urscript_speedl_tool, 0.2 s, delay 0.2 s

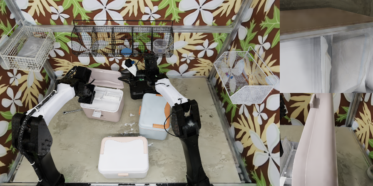R -101 629 621, -96 22 17, 15 -13 98, 39. L -262 723 549, 8 91 41, 17 -42 89, 1. Camera 876, 0 78 63, 100 0 0

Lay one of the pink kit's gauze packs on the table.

speedl(in_tool([0.000, 0.000, 0.000, 0.00, 0.00, 0.00]), a=5) # right
rq_move(155) # right
speedl(in_tool([0.000, 0.020, -0.031, 0.00, 0.00, 0.00]), a=5) # left
rq_move(255) # left
